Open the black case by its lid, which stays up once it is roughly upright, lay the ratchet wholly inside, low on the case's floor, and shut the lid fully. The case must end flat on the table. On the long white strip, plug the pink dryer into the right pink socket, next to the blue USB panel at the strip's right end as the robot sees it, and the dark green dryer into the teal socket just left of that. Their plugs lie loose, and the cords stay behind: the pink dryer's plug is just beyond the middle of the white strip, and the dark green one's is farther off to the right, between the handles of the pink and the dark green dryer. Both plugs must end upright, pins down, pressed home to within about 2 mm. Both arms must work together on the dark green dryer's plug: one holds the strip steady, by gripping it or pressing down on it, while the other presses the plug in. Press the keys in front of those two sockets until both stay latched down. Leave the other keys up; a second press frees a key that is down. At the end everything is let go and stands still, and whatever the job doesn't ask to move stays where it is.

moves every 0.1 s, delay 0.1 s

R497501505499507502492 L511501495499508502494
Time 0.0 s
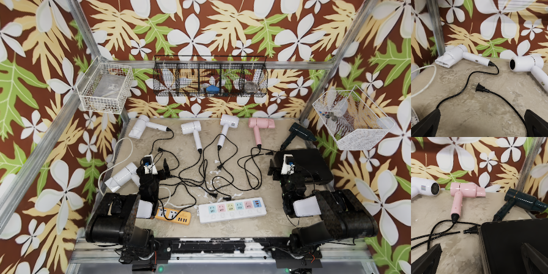C552 R593696367511516598599492491096 L439695367489517598599494512096

R494502509497514505492 L522502491499516504494
R492502514496520507487 L531503487498523505490
R498503515495526508491 L536501486498527506493
R504508512493530508488 L539502485498529507490
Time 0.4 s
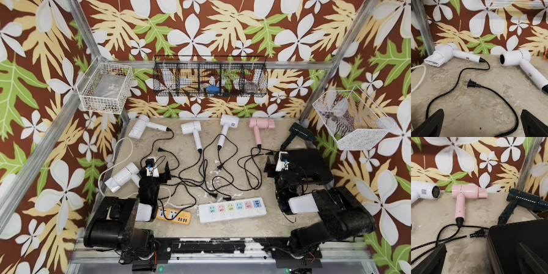C552 R588695370515517597599494486084 L443696365498518598600496503088

R506512509492531508492 L539504484498529507493
R506513507492531508487 L539507483497529508490
R506514506492531508491 L539508483496530508493
R505513505492531507487 L539506482497530507490
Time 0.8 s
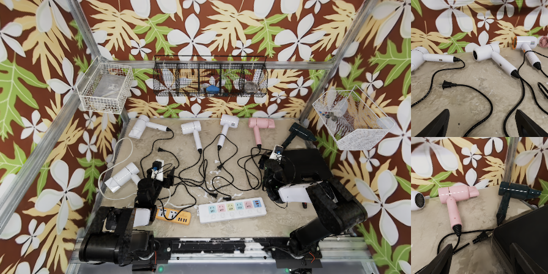C552 R585695376535523591593502463069 L453697361523520595597501476076

R504514503491531507492 L539506482497530507493
R504515501491530506488 L539505482497530507490
R505516499491530505491 L539502483498530507493
R507518496490529504487 L540499484499530507490
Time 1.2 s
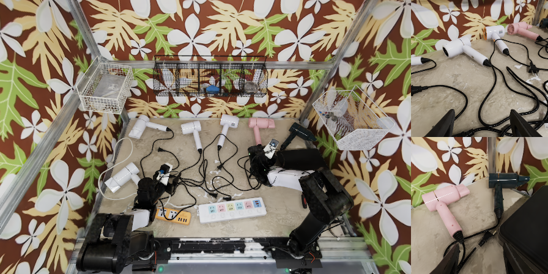C552 R581696383556533576578510438051 L465700355549527583585506448062

R508518494490529504491 L540500483499531506493
R510520495490528503489 L540501481499531506490
R512522497490528502493 L539502481499531506493
R517526497489528502489 L539504480498531506490
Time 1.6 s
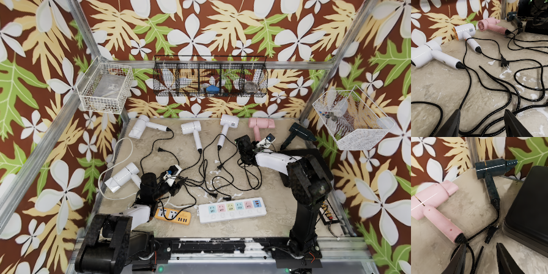C552 R579700389569544558559513420036 L475700351568532566567509426049

R521527497489527502492 L538505480497531506494
R524525495489526502489 L541507478498529506492
R522523494488523502493 L543508477498527505495
R518518492489519501500 L539508477498522504500
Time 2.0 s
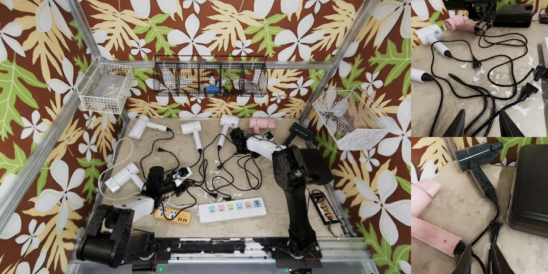C552 R582708395577551538536514408022 L487702346582538544543511410039

R513512487489513499500 L538508480498520503495
R511506482490508497500 L539506483499519503495
R508502482491504496500 L539506485499519503500
R507501486493502496500 L539506485500519503494
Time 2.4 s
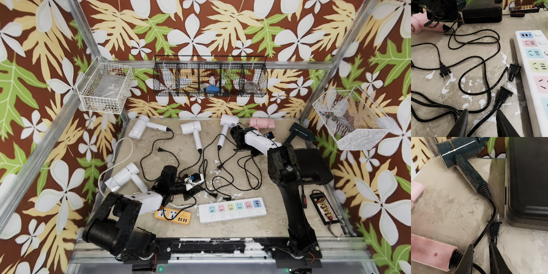C552 R584711396579555526524512404021 L500706339587543524522509403034

R506501489493501496500 L537507485500518503495
R506501490494501496500 L536507485499517503500
R505501491494501496500 L525504490499512502500
R504501493495501497500 L521503492499511501495
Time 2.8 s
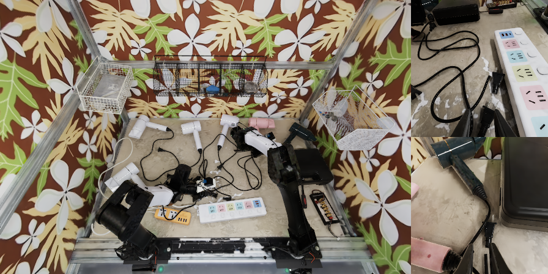C552 R584711394580555524523509403021 L512710334588547508505509401029

R503501496497500498500 L518502493499510501495
R502499498 L520503491499510501500
R502498500 L518501491499510500500
R501498500 L515501492499508500500
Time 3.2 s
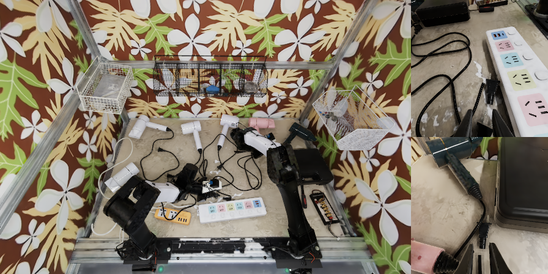C552 R585712393581555521522505403021 L517711332587549501496509400025

R501498500 L512500494499507500500
R501498500 L512499493499507500500
R501498500 L512499494499507500500
R501498500 L512500494498507500500
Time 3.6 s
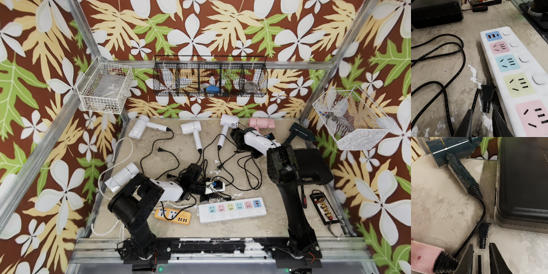C552 R585712393581555521522505403021 L520712331587550497492509401025

R501497501 L510500494498506500500
R501496502 L507499494498505499500
R501496502 L505498495499504499500
R500496502 L505498496499504499500
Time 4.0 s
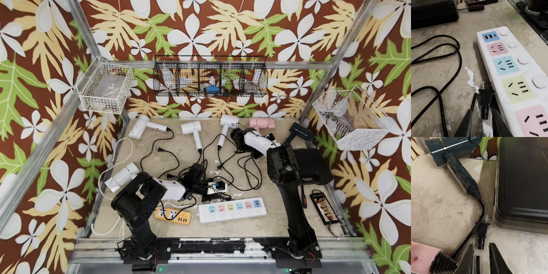C552 R585712392581554521522504403021 L522713330586551495489508401025

R499496501 L504497496499504499500
R499497501 L504497497499504499500
R499497501 L503497497499503499500
R499497501 L502499498
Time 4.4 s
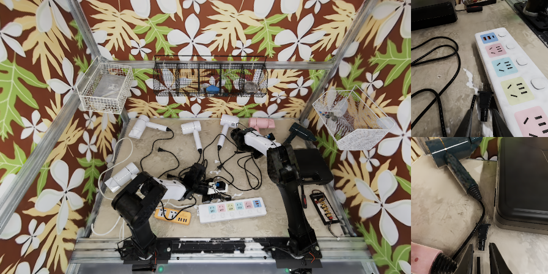C552 R586712392581554521522504403020 L522713330586551493487508401025

R499497501 L501500498
R499497500
R499497500
R499497500
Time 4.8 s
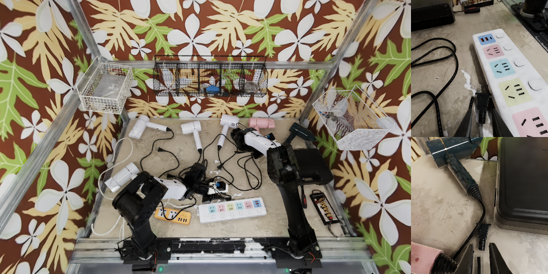C552 R586712393581554521522505403020 L523713329586550491485507401025

hold
hold
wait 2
R501510500497500499500 L501507501498500501500
R501518499496500498500 L501513501497500502500
